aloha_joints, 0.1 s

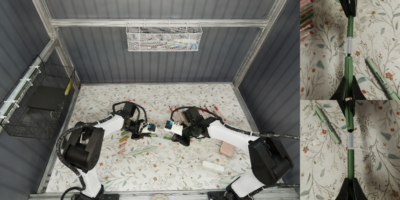R joints 29 91 54 -28 -24 -38, 271 -68 73, 12 56 -82, 96 -28 -5, 10. L joints -22 103 62 -28 42 77, 305 63 64, -1 -71 -71, -96 21 -20, 12. Camera -134 61 877, 64 -1 -77, -2 -100 -1
[-0.380, 1.797, 1.079, -0.494, 0.732, 1.347, 0.12, 0.502, 1.590, 0.950, -0.496, -0.426, -0.656, 0.10]

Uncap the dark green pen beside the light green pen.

[-0.272, 1.727, 1.056, -0.567, 0.681, 1.377, 0.00, 0.436, 1.542, 0.929, -0.629, -0.350, -0.651, 0.00]
